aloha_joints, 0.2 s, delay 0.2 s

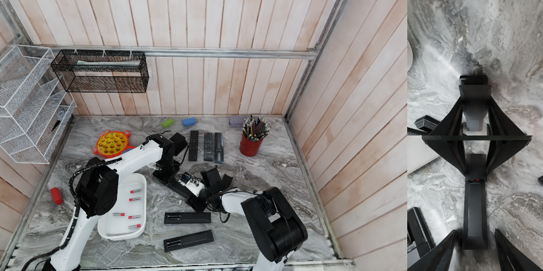R joints 29 100 43 4 -18 -24, 313 -71 16, 34 55 -76, 85 -52 1, 66. L joints -36 137 116 -69 0 -95, 378 32 21, 1 0 -100, 86 -52 1, 40. Camera -86 -97 879, 64 -1 -77, 2 -100 3
[-0.627, 2.397, 2.027, -1.198, -0.001, -1.654, 0.42, 0.508, 1.751, 0.744, 0.072, -0.315, -0.420, 0.70]

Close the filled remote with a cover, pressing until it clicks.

[-0.627, 2.373, 2.022, -1.196, -0.001, -1.655, 0.63, 0.508, 1.751, 0.744, 0.072, -0.315, -0.420, 0.70]
